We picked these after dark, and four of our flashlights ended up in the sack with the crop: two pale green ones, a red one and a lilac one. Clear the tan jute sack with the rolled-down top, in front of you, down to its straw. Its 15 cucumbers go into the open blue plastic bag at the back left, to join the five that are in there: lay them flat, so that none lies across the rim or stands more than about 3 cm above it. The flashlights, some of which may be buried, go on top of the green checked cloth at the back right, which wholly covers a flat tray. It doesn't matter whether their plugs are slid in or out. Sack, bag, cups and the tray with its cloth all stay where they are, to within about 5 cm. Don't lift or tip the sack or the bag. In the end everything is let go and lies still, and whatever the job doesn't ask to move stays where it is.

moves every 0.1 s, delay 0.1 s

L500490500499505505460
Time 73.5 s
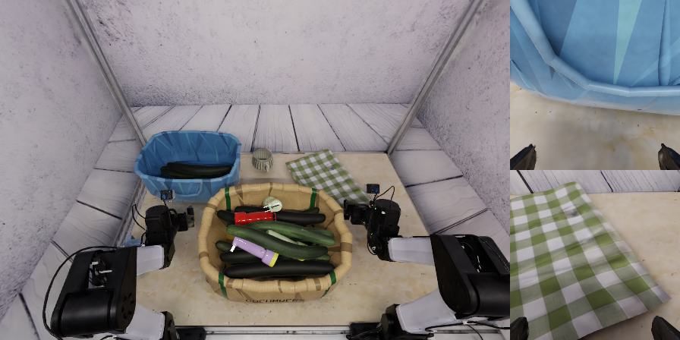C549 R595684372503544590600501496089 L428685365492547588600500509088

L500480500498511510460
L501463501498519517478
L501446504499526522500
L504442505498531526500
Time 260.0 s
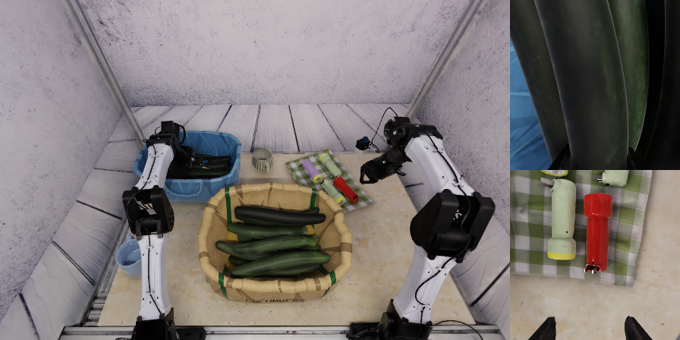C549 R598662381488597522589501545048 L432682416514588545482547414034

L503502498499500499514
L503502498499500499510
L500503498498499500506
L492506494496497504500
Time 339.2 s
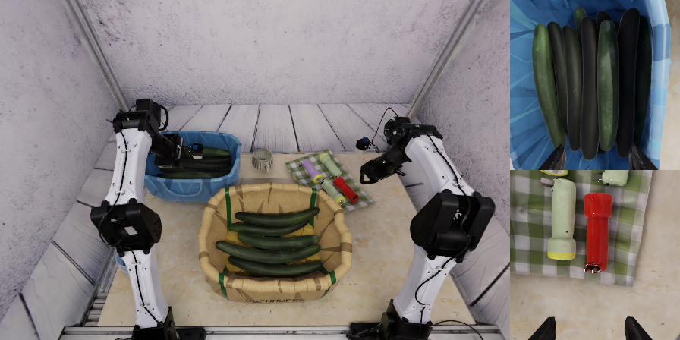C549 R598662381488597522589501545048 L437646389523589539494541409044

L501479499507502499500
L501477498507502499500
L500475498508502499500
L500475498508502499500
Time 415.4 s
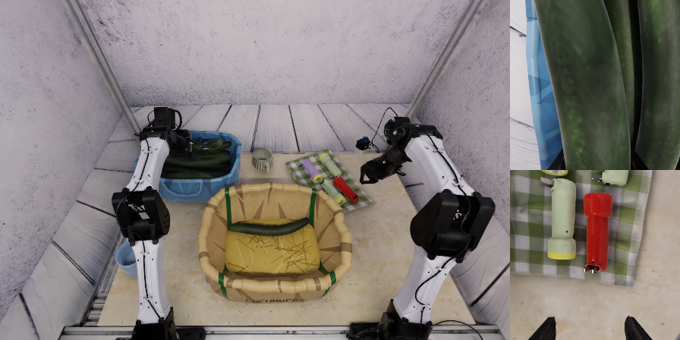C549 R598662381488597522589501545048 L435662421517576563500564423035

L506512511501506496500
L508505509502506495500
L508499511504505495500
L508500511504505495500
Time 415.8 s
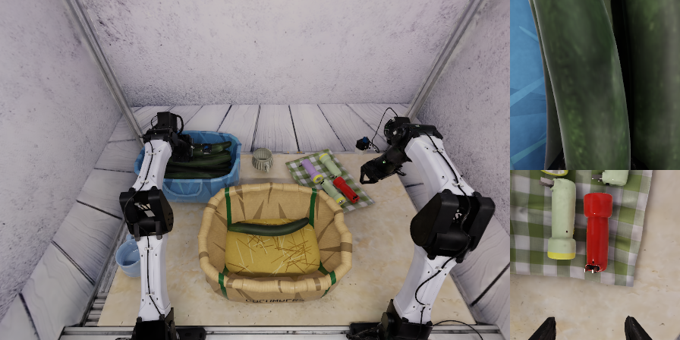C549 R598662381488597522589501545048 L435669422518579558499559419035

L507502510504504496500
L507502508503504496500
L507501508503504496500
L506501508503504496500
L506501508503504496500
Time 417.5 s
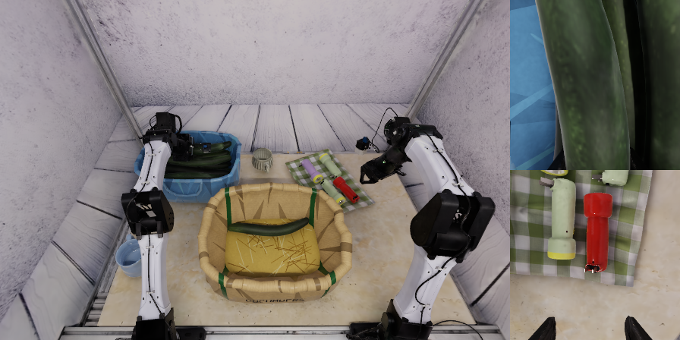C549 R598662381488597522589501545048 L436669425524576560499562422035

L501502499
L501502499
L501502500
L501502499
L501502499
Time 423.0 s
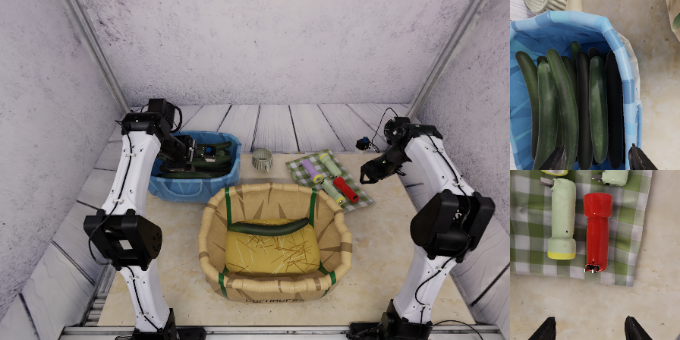C549 R598662381488597522589501545048 L453640379526589537492540409044

L558503455489495500500
L556505454488494500500
L555506453487493501500
L553506454486492501500
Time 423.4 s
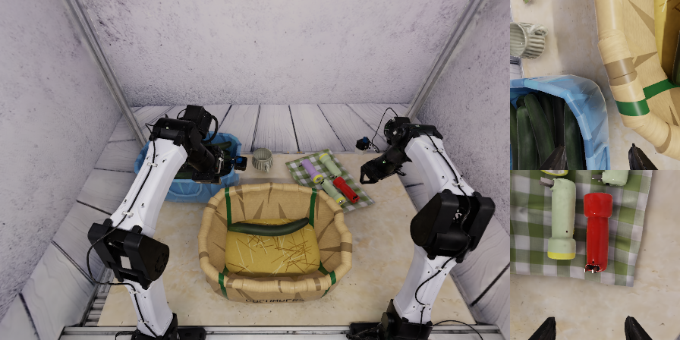C549 R598662381488597522589501545048 L475640365527592528491531406044

L551505455487492501500
L542504461488492501500
L536503468490493501500
L525502478493493501500
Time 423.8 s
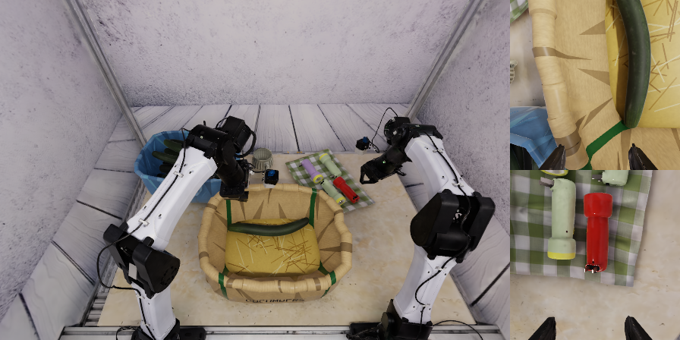C549 R598662381488597522589501545048 L494641350527595517493520402044

L519504486494494502500
L509507494495495503500
L504508500496497503500
L500509503497498503500
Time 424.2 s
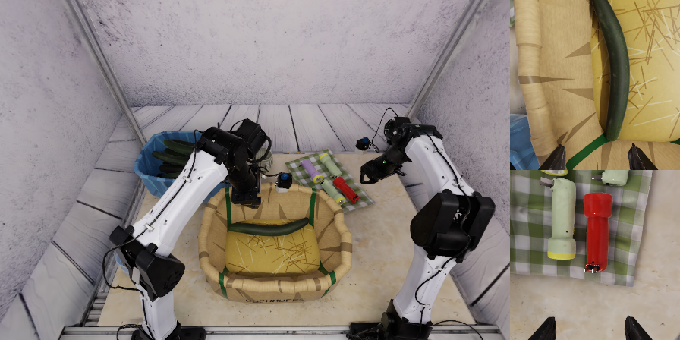C549 R598662381488597522589501545048 L500640344528595514497516401044

L500509503498499503500
L500508503
L500508504
L500507503
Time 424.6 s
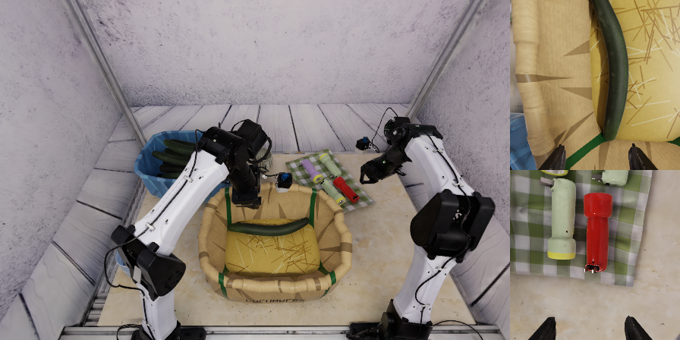C549 R598662381488597522589501545048 L500640344527595513498514401044

L500505503
hold
hold
hold
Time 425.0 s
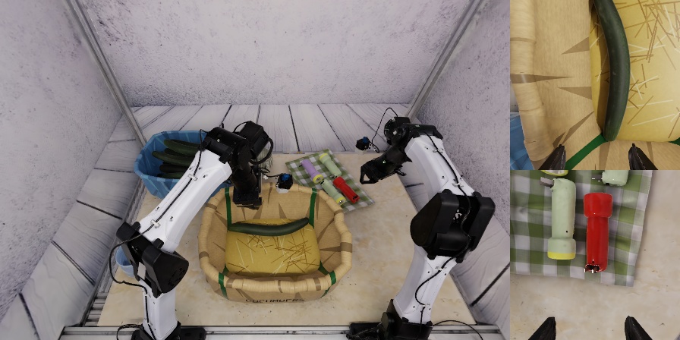C549 R598662381488597522589501545048 L500642345525596512498513401044

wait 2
L503509497498500501500
L507518495497500503500
L513535491493499506500
L517549489491499508500
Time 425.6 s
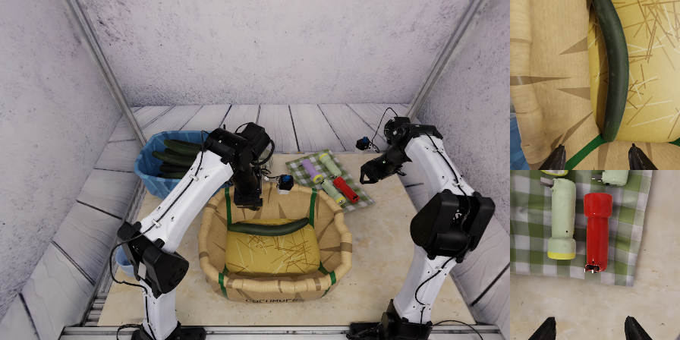C549 R598662381488597522589501545048 L501644344523597511498512401044

L520560490490498509500
L519565492490497509500
L516560497494497506500
L512554500498497502500
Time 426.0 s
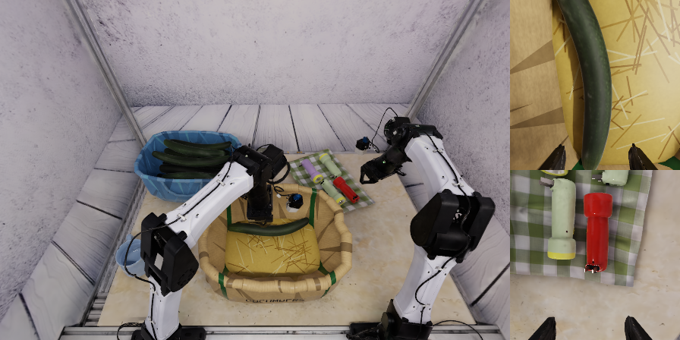C549 R598662381488597522589501545048 L507662340514599500497500400044

L509544503
L508536504502498499500
L509525505503499498500
L508522504502499498500
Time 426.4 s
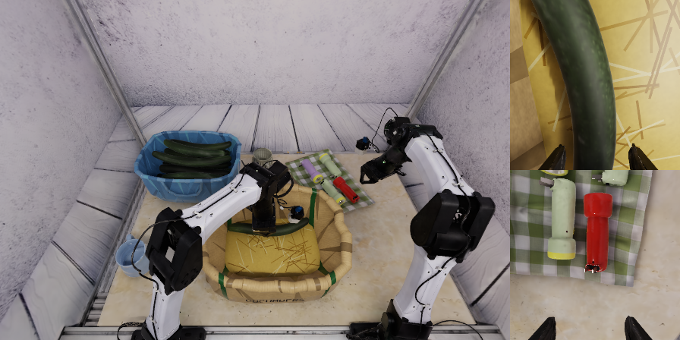C549 R598662381488597522589501545048 L509675340512599498498499400044

L505520502
L503519500
L502515499
L501512498
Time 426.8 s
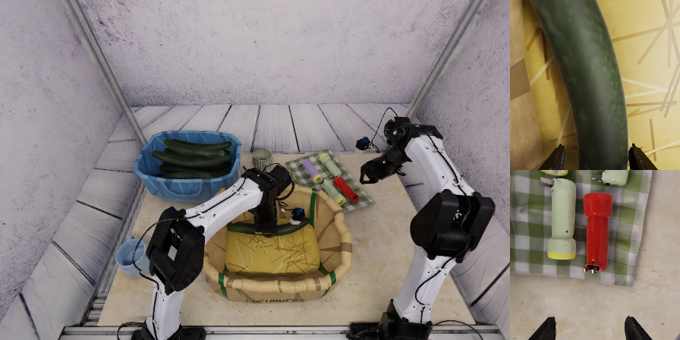C549 R598662381488597522589501545048 L510679341514599501499501400044

L500509497
L499509496
L498509495
L498509495
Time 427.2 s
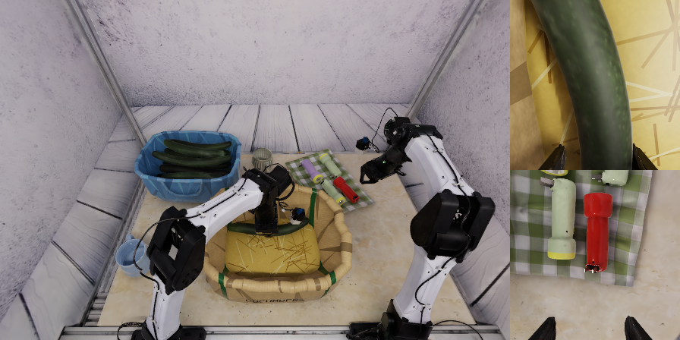C549 R598662381488597522589501545048 L511680341514599501499501400044

L499507496
L500504498
L500502499
hold
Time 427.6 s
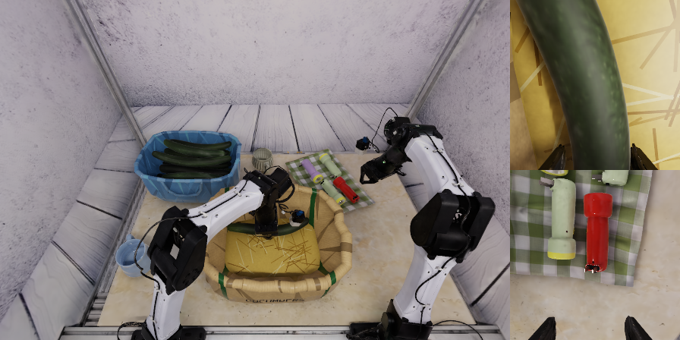C549 R598662381488597522589501545048 L510681341513599500499500400044

hold
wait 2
L500500500500500500494
L500500500500500500494
L500500500500500500488
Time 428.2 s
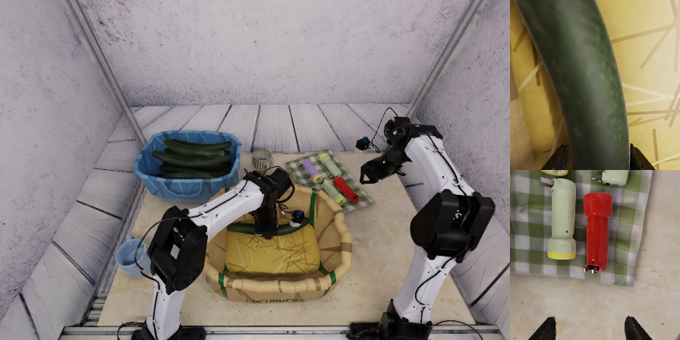C549 R598662381488597522589501545048 L510682340513599500499500400040

L500500500500500500488
L500500500500500500488
L500500500500500500488
L500500501501500500494
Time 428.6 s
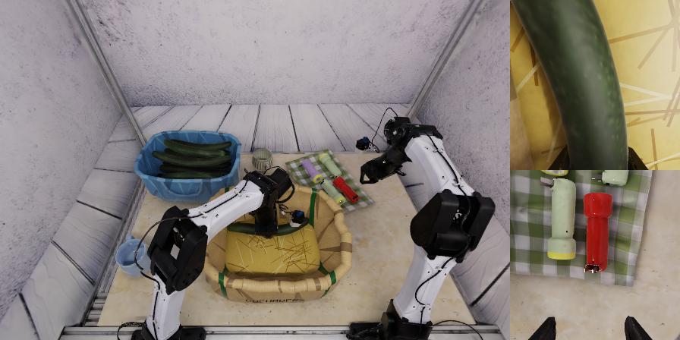C549 R598662381488597522589501545048 L510682340513599500499500400034

L500500501501500500494
L500494501502500501494
L499487500504500501504
L499476501507500502500
L500464501510500502500
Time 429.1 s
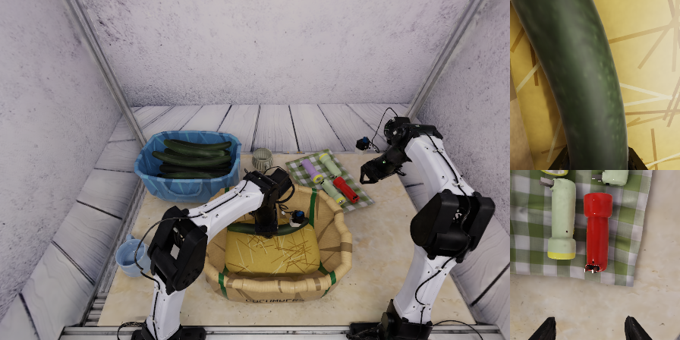C549 R598662381488597522589501545048 L510682340513599500499500400034

L500447502514500503500
L500431503517500502500
L501413506521499501500
L501402510525499498500
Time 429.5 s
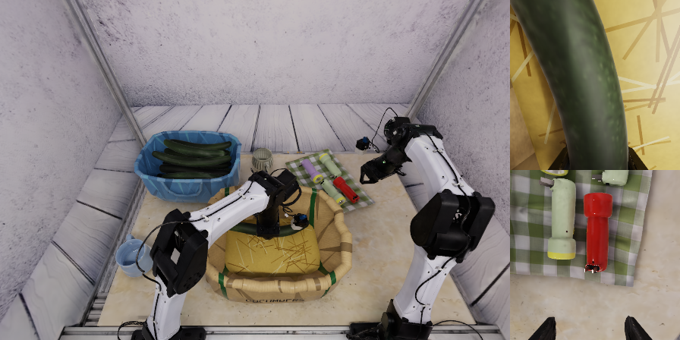C549 R598662381488597522589501545048 L510677338503600504497504400034

L499402510526498497500
L494408508525498498500
L491420505521498498500
L489429505519498497500
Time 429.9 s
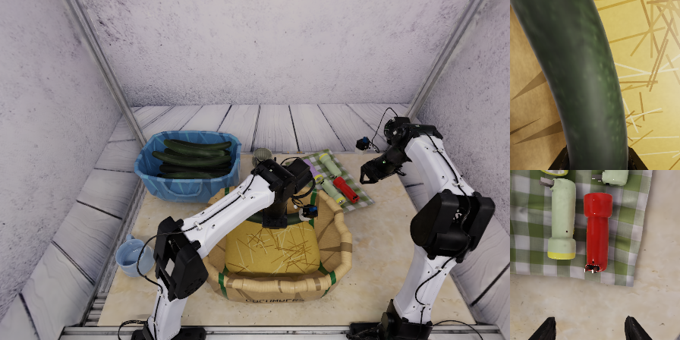C549 R598662381488597522589501545048 L513660339501598519495519402034

L490444506516498496500
L491454507514498496500
L493458507513498495500
L496458508513498493500
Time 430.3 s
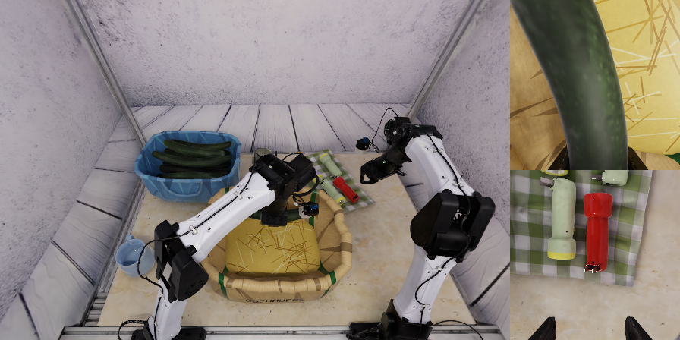C549 R598662381488597522589501545048 L511654339497597523495523403034

L498458509513498492500
L499458509513499492500
L499461508512499492500
L497469505510499494500
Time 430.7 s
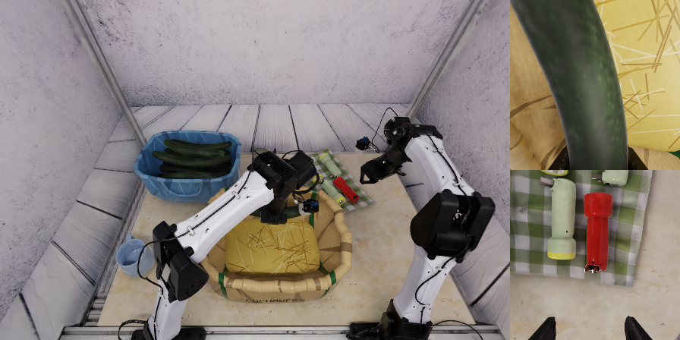C549 R598662381488597522589501545048 L511650340498596527496527404034

L497479502506499496500
L500490502504500497500
L503500503
L504505502
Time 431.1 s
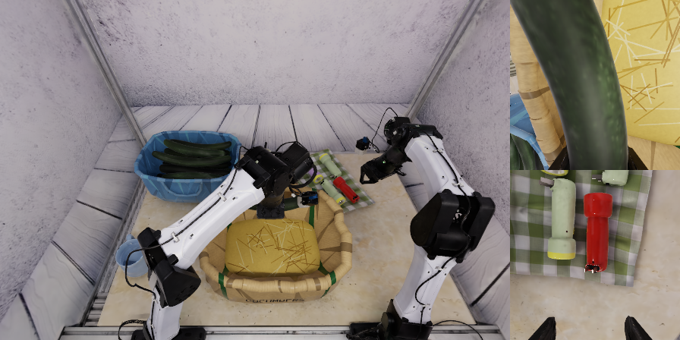C549 R598662381488597522589501545048 L509642340503594534498534406034

L504506502
L503506501
L502507501
L501505500
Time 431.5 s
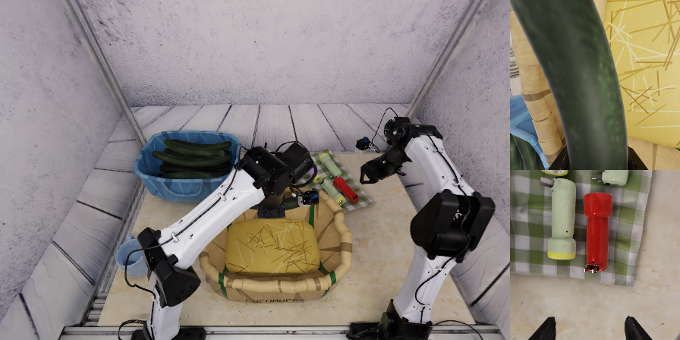C549 R598662381488597522589501545048 L510643341503594535498535406034

L501503500
hold
hold
hold
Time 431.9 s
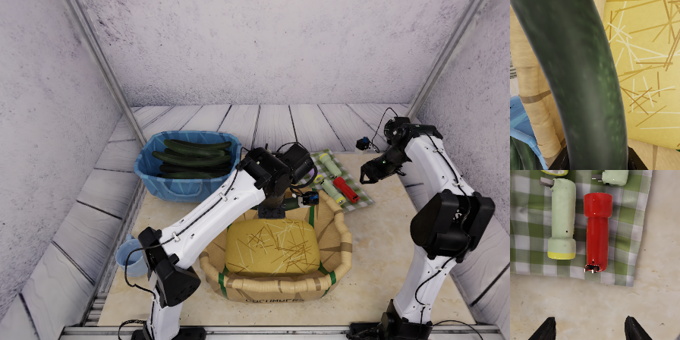C549 R598662381488597522589501545048 L510643341503594535498535406034

hold
L493501505
L486501512500501501500
L472500523502502500500
L460497534504502499500
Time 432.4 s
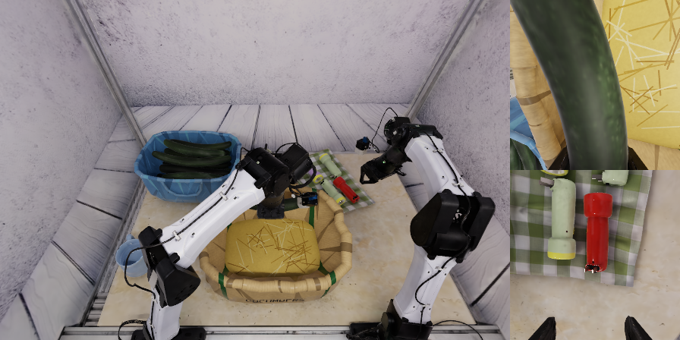C549 R598662381488597522589501545048 L509645342502594534496534406034

L447492544506503498500
L443486550509505497500
L444486553510507496500
L447489553510509497500
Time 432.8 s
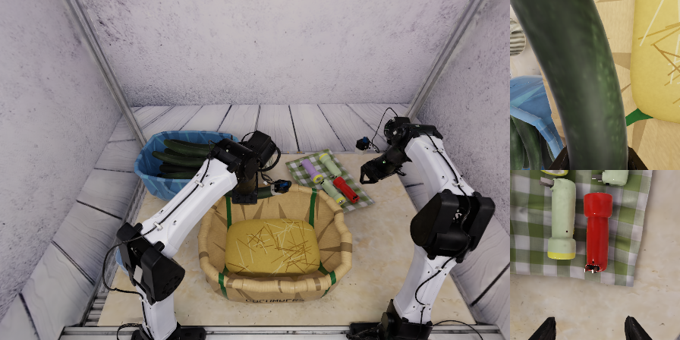C549 R598662381488597522589501545048 L490646356500593536498536407034

L450492553510510497500
L453494554510511496500
L454495555510511496500
L454498558509511496500
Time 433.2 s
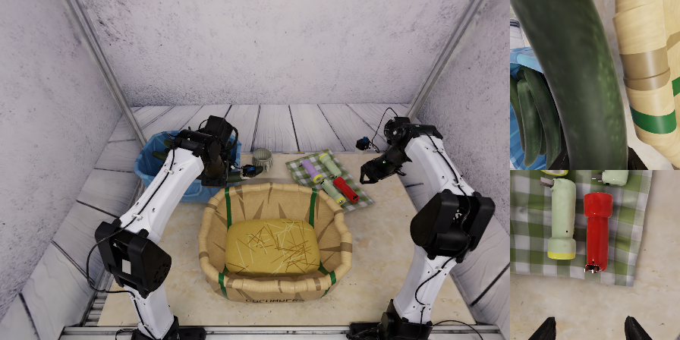C549 R598662381488597522589501545048 L468646371501591542496542409034

L455503562509511497500
L457506566509512496500
L459505566511512496500
L459503564512512495500
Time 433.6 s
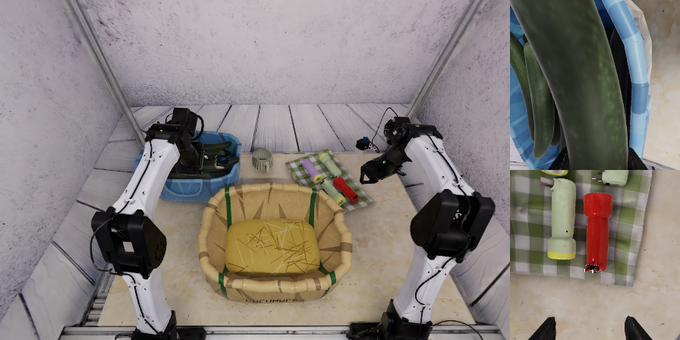C549 R598662381488597522589501545048 L448650386502590544492544411034

L467509557509511495500
L474516551506510494500
L488525538501509494500
L497531526497508493500
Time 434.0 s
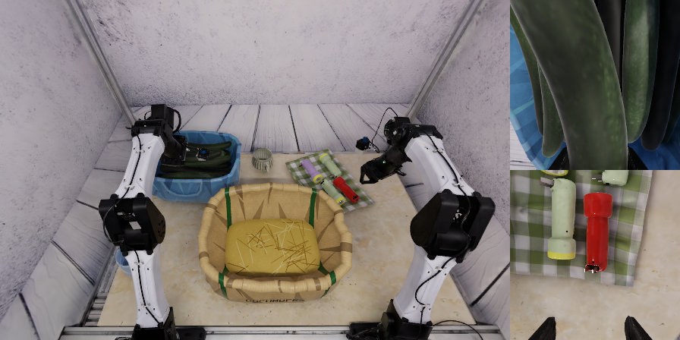C549 R598662381488597522589501545048 L432656402503588547488547413034

L506529513495506493500
L511524508496506492500
L511516506498504492500
L510510507500504493500
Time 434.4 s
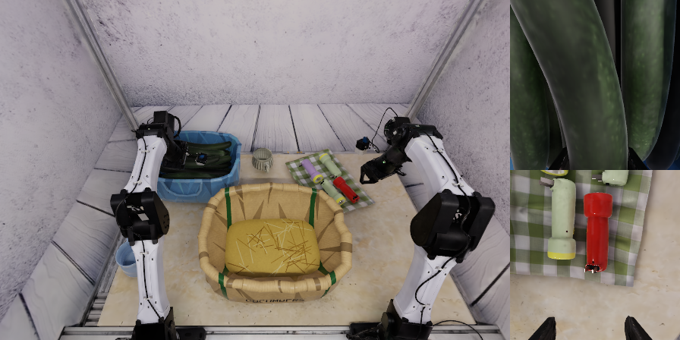C549 R598662381488597522589501545048 L430667405504592540486540409034

L511508508501503493500
L510508508501503493500
L510507508501503493500
L510505508501503493500
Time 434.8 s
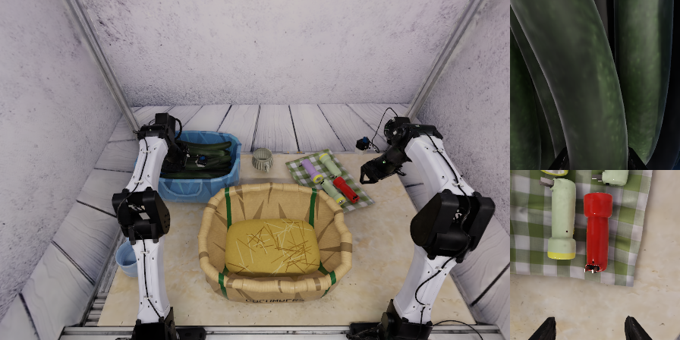C549 R598662381488597522589501545048 L430670405505592538486538409034

L510504508502503493500
L510500508503503493500
L510498507503503493500
L510498507503503493500
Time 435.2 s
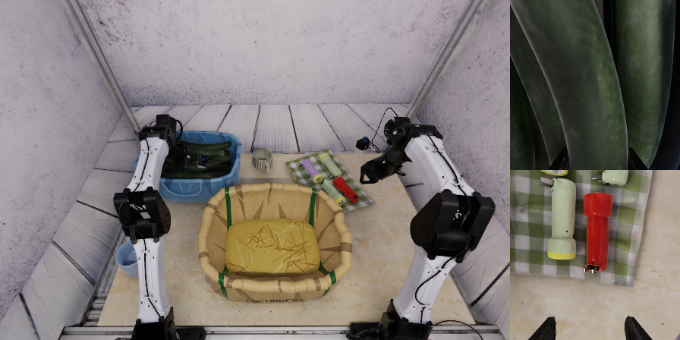C549 R598662381488597522589501545048 L430671405505593537486537408034

L509498507503503494500
L508498506502502495500
L505498505502501497500
L503498503
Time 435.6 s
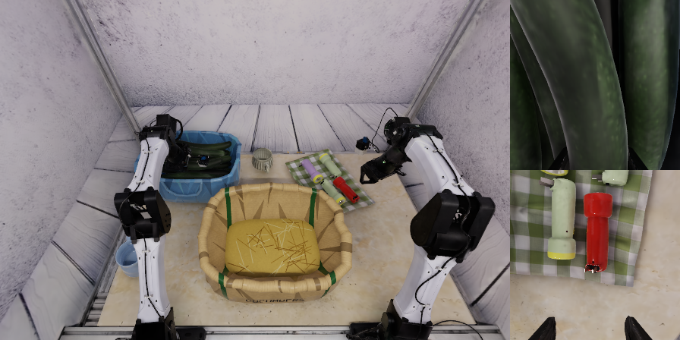C549 R598662381488597522589501545048 L432671407510592539486540409034

hold
hold
hold
hold
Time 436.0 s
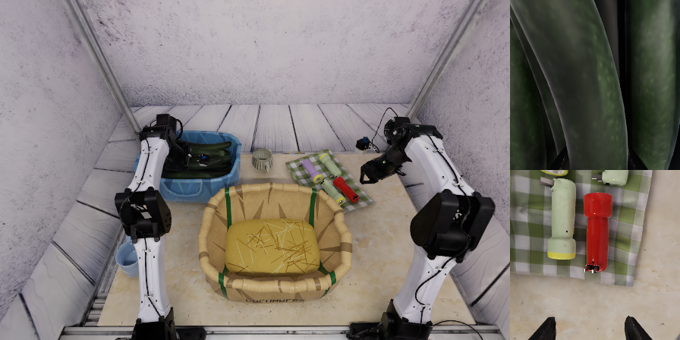C549 R598662381488597522589501545048 L433671407511591539486541410034

L500499499500500500514
L500499499500500500510
L499500499499500500506
L499500499
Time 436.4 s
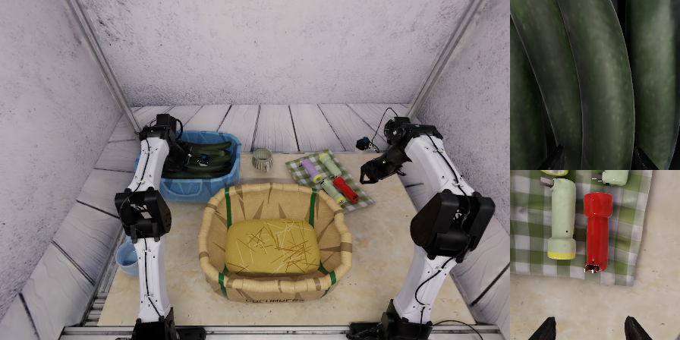C549 R598662381488597522589501545048 L433671407512591539486541410045

hold
L499504500
L498505500
L498499498
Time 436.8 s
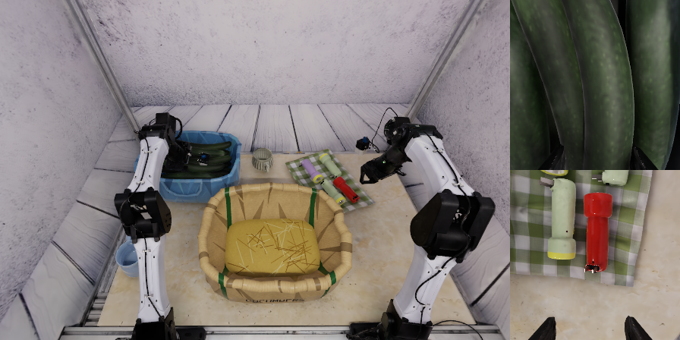C549 R598662381488597522589501545048 L433670407512591540486541410045

L498494495
L499484491
L499476486
L501466478499500499500
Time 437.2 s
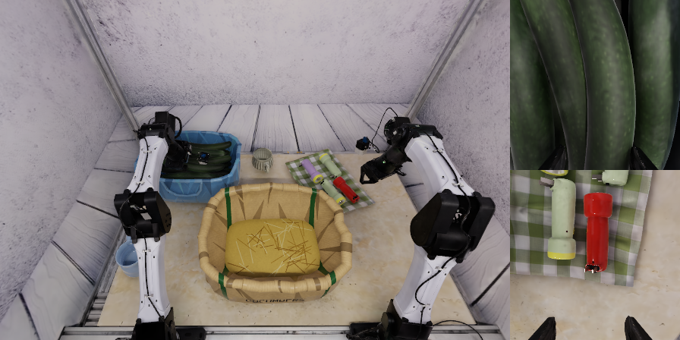C549 R598662381488597522589501545048 L433666408512590542486544411045

L503467464495500498500
L507470451491500494500
L509473446489500491500
L509483447488500489500
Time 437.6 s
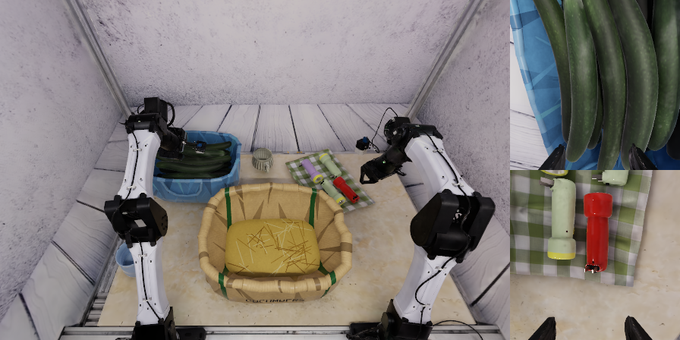C549 R598662381488597522589501545048 L434647405513584553486555417044

L508491451487499489500
L507504457485499490500
L507510465485499492500
L505520471484499494500
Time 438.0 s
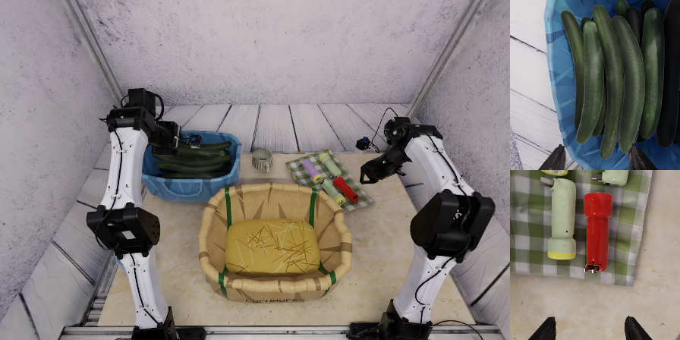C549 R598662381488597522589501545048 L436634396520580556489559420044

L503526475483499495500
L501527478484499496500
L500527479484499497500
L499526480485498498500
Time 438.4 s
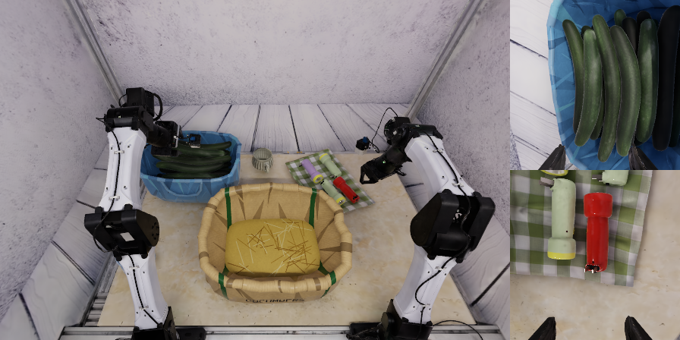C549 R598662381488597522589501545048 L437633394523580555490559420044

L500526480485498498500
L500524482486499498500
L499517485489499499500
L499511489493499499500
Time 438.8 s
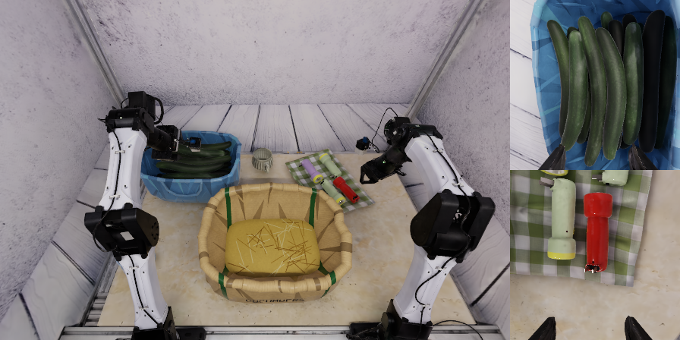C549 R598662381488597522589501545048 L437637391524584549492552415044

L500508494495500500500
L501506498
L501502500
L500502503
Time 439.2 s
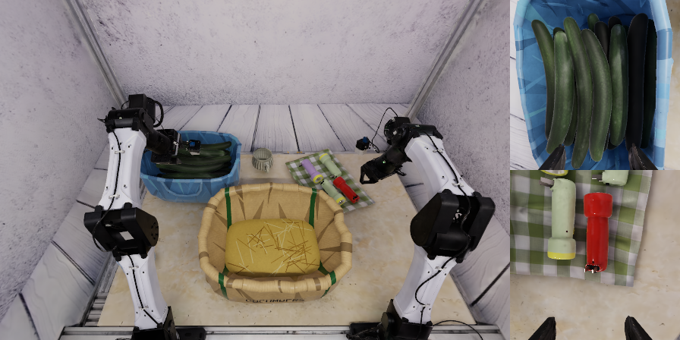C549 R598662381488597522589501545048 L437639388524586545493547412044

L500503504
L500504504
L500503503
L500502502
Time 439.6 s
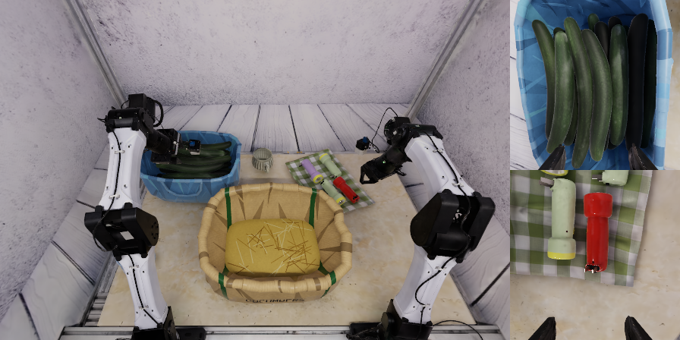C549 R598662381488597522589501545048 L437639389524586544493547412044

L500501502
hold
hold
hold
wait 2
